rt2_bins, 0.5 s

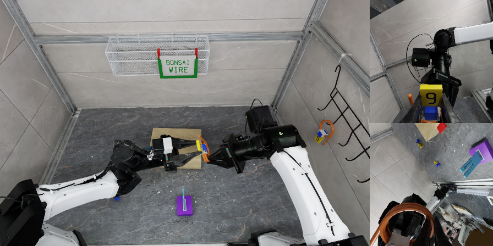R 210 -135 318, 10 81 -57, -58 -42 -70, 8. L 205 -88 389, 5 -95 30, -94 -15 -32, 27. Camera -129 -58 885, 65 0 -76, -1 -100 -1

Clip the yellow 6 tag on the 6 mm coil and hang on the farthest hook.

0 127 130 132 132 127 130 255 131 125 118 135 135 129 254
